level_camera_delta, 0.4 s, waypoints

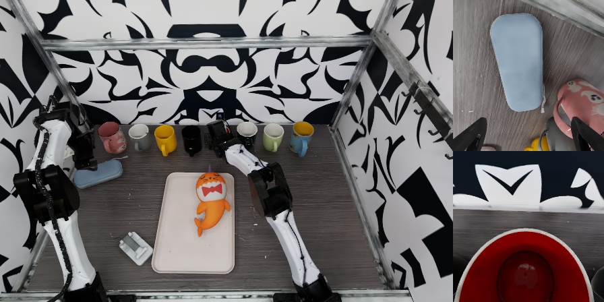R -29 846 746, -7 61 79, 100 1 8, 85. L -495 775 583, -3 98 17, -31 -17 93, 93. Camera 897, 0 78 62, 100 0 0

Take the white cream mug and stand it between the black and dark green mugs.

R501502485494500497480 L496515489492497500501
